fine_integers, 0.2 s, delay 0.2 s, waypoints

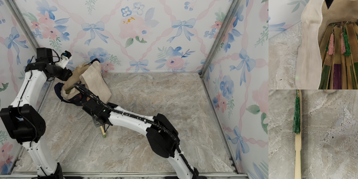R 304 120 104, 46 22 -86, 44 -90 0, 48. L 529 337 236, 67 -11 -73, -41 -88 -25, 53. Camera -122 -52 876, 63 0 -77, 0 -100 0
30434,12044,10385,-28482,-6558,-7788,4782,52900,33707,23648,-27509,7503,-11139,5329

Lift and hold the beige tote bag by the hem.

29358,13467,9431,-28876,-6920,-6968,4748,52956,33736,24010,-27480,7516,-11109,5200
